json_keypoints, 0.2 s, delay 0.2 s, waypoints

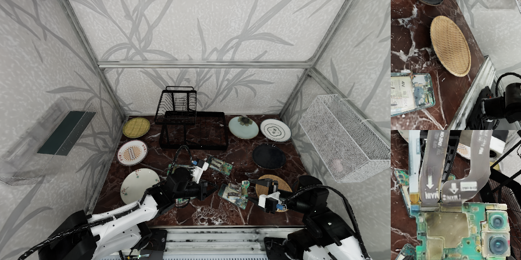R 163 -117 209, 33 90 -29, 80 -10 59, 59. L 180 9 161, 24 -91 -33, -43 -41 80, 0. Camera -42 80 795, 64 4 -77, 6 -100 0
{"right": {"points": [122.9, -224.4, 244.0, 130.7, -112.6, 185.5, 194.4, -120.9, 232.0]}, "left": {"points": [151.4, 118.9, 200.5, 175.5, 5.4, 168.6, 184.2, 13.5, 152.5]}}

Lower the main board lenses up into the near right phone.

{"right": {"points": [128.7, -228.1, 233.2, 134.3, -138.7, 145.3, 204.0, -156.8, 162.4]}, "left": {"points": [157.4, 88.6, 157.0, 195.7, -14.9, 109.0, 210.0, -3.8, 100.6]}}
